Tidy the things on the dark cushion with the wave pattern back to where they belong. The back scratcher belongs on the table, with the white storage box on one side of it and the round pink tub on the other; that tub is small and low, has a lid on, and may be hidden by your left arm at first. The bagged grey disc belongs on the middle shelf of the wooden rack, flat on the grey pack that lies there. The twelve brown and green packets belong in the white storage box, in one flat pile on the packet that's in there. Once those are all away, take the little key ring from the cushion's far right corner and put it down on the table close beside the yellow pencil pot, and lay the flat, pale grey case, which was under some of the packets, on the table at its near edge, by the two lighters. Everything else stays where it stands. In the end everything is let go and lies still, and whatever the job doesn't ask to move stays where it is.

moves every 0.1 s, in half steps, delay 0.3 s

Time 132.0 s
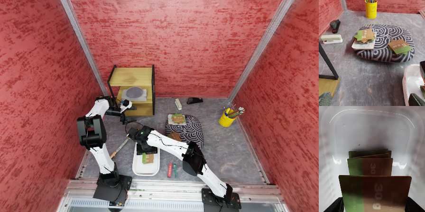C550 R480706325501600502600499508066 L461672376593536509509501400087

R493526499
R496528499
R497524497
R496520499
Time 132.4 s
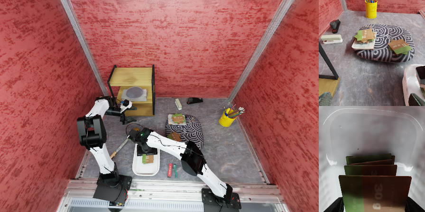C550 R480710325500600502600500508066 L461672376593536509509501400087

R496520499
R496520499496500502490
R496514499
R496508499
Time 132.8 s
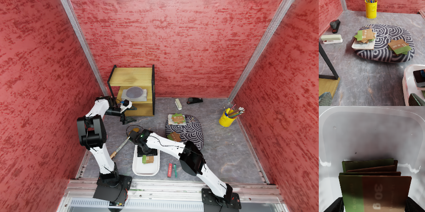C550 R480714325501600502600499507066 L461672376593536509509501400087

R497502497
R496498499
R497498497
R496498499
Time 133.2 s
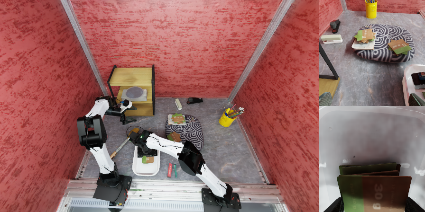C550 R480716325501600502600499507066 L461672376593536509509501400087

R496498499
R496498499
R496498499
hold
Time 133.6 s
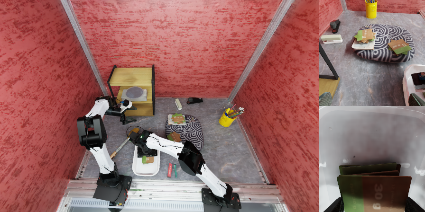C550 R480716325501600501600499507066 L461672376593536509509501400087

hold
hold
hold
hold
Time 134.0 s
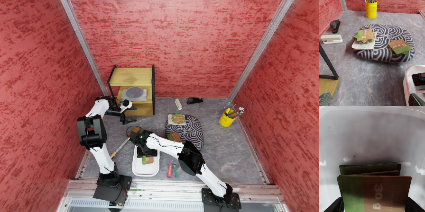C550 R479716324500600500600500507066 L461672376593536509509501400087

hold
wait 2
R503500500500500500514
R503500500500500500514
R503500500500500500510
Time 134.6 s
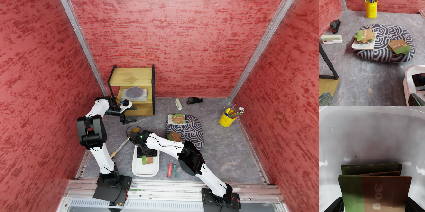C550 R479716324500600500600500507066 L461672376593536509509501400087

hold
hold
hold
R501474499
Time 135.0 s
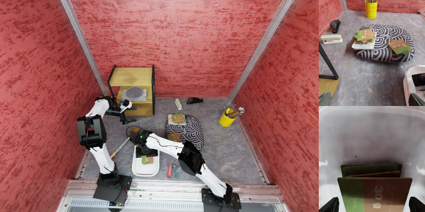C550 R479716324500600500600500507079 L461672376593536509509501400087

R501446499501500501500
R501420499502500504500
R500406500503500505500
R514406502502498504508
R524404506502494504508
R552422520501488501505
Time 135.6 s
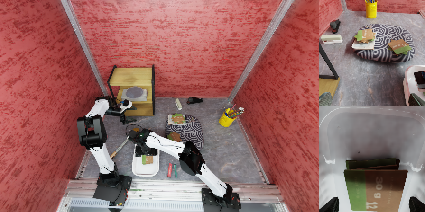C550 R478711325499600500600501507079 L461672376593536509509501400087

R571434534501482501500
R564448530503482503500
R566460532503478503500
R564470533502474504500
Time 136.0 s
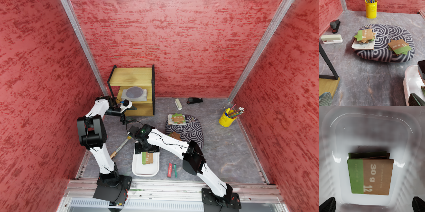C550 R482703326499600500599501510086 L461672376593536509509501400087

R554474529502474504500
R556470536503474505500
R559468542505472507500
R553470534505474507500
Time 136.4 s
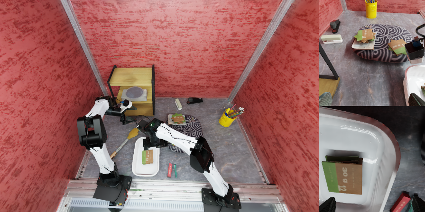C550 R494700332501600499598499518086 L461672376593536509509501400087

R557468535505472507500
R560468538505470507500
R553470534505472507500
R554472535503474505500
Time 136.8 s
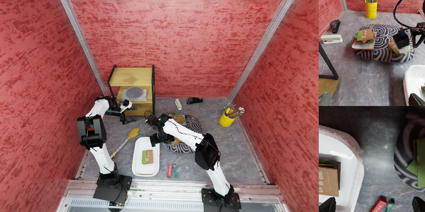C550 R504700338502600498596499528086 L461672376593536509509501400087

R548472530504474504500
R545474524504474504500
R539474519504478504500
R532476518506482505500
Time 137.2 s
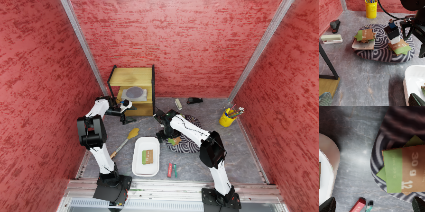C550 R513699344502600498593499538086 L461672376593536509509501400087

R524478516506484505500
R521482513506486505500
R516482512506488505500
R516480512506492505500
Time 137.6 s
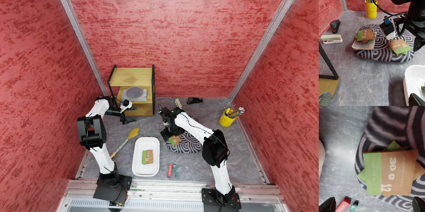C550 R520699347502600498589500546086 L461672376593536509509501400087

R515478510506492505500
R516478512506492505500
R513478509504494504500
R509478505504496504500
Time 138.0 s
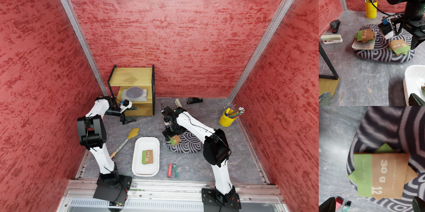C550 R523700349502600497587500550086 L461672376593536509509501400087

R503478503506496505500
R501478501506498505500
R500478500504498504500
R499474501506498505500
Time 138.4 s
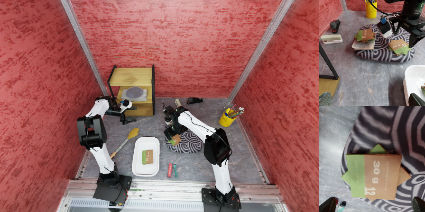C550 R524700350502600497586500552086 L461672376593536509509501400087

R500476503504498504500
R501482501
R501492501
hold
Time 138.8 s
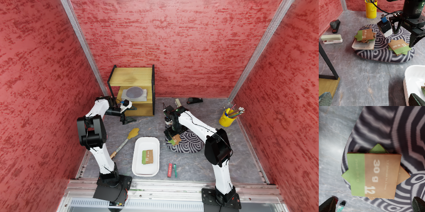C550 R524699350501600499585500552086 L461672376593536509509501400087

hold
hold
hold
hold
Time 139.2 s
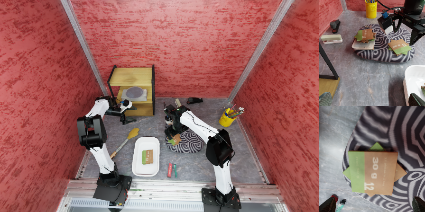C550 R525697350500600500585500553086 L461672376593536509509501400087

hold
hold
R500504500
R500504500
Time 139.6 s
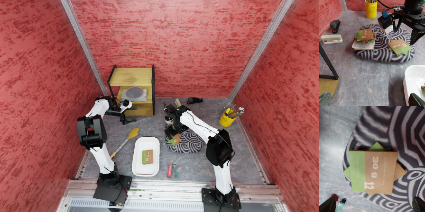C550 R525697350500600500585500553086 L461672376593536509509501400087

R495522503501504499500
R492534506503508497500
R491544508502510494500
R495544503500510494500
R496548502500506494500
R497548497497504495500
R498548496497504495500
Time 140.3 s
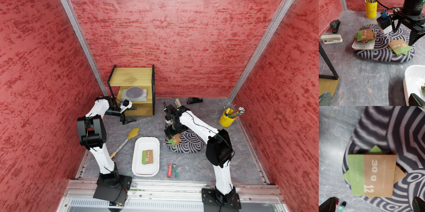C550 R524698351500600502586499551086 L461672376593536509509501400087

R497546497
R498546496
R498546496
R500546494
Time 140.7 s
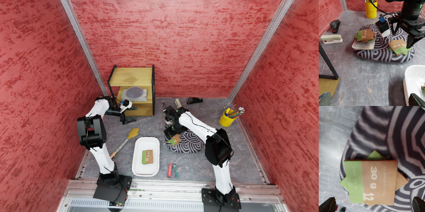C550 R524701352500600502587499549086 L461672376593536509509501400087

R500540494
R500534494
R498528496
R500528494
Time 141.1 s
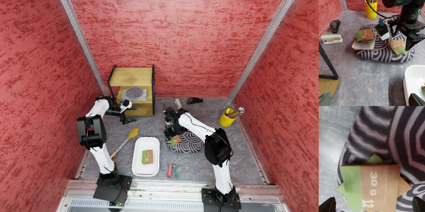C550 R524704352500600502587499549086 L461672376593536509509501400087

R501524493
R501516496
R500504500
hold
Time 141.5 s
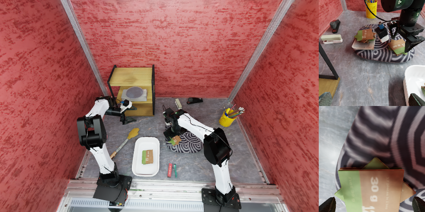C550 R524707352501600501587498549086 L461672376593536509509501400087

hold
R500498500501498501471
R500498500501498501471
R499498499501498501484
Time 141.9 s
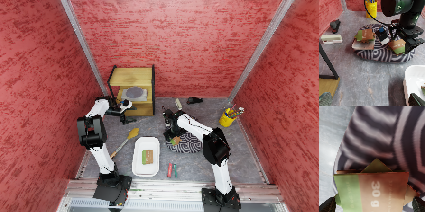C550 R524708351502600500588498548086 L461672376593536509509501400087

R499496499500498500491
R499496499500500500491
R499496499500500500491
R499496499
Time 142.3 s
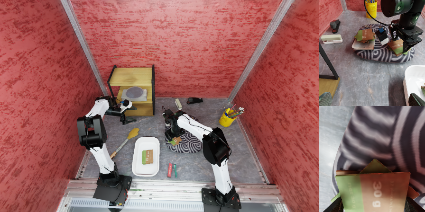C550 R524708352503600501587497548067 L461672376593536509509501400087

R497496500
R499496499
R497496500
R499496501
R499496501
R499496501
R499496501
R499496501
R499496501
R499496501
R499496501
R499496501
hold
hold
hold
R499496501
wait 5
R499470499
R496440496
R476434482500506503490
R463442464497512500490
R449470443493518499490
R438492437491524498490
R446508444490526499490
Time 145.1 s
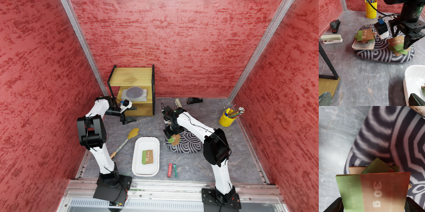C550 R521700353500600504588498548067 L461672376593536509509501400087

R445514448490528499490
R442518454490532499490
R444522458491530498490
R438532453490530496490
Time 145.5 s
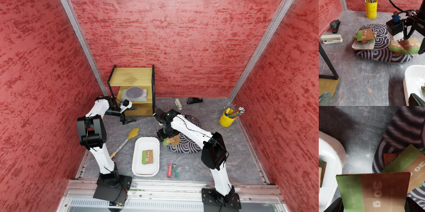C550 R510695344498600504591499542067 L461672376593536509509501400087

R439536448488530495490
R444534455488530495490
R442532454491530495490
R442532454491532495490
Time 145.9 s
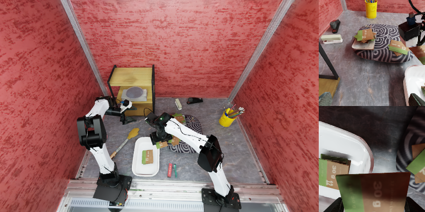C550 R498693337496600505595503532067 L461672376593536509509501400087

R447532458490530494490
R451546459491528492490
R455560463490528491490
R476582473489522488490
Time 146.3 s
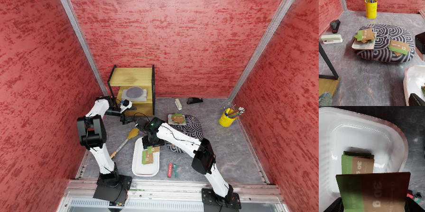C550 R487693330493600504598506521067 L461672376593536509509501400087

R489590485491516486490
R504592496492510488490
R507576501494508489490
R507572504495506490490
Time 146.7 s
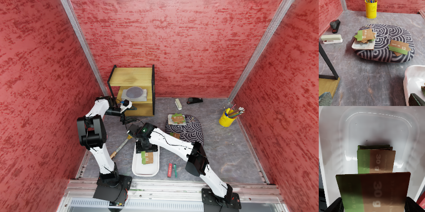C550 R479697324494600502599506511067 L461672376593536509509501400087

R504566504497504492490
R507570504495502490490
R509568502494502489490
R509566502494502489490
